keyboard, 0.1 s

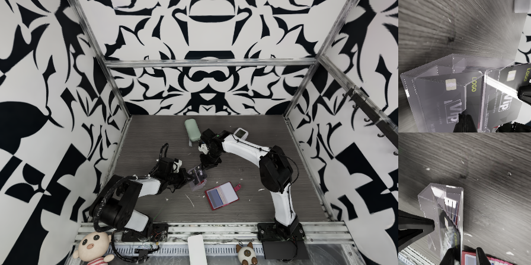R 30 812 409, -34 93 -13, 86 36 35, 20. L -39 849 367, 77 58 27, 55 -81 20, 0. Camera 896, 0 78 62, 100 0 0

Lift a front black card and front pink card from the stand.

R> a1 x9
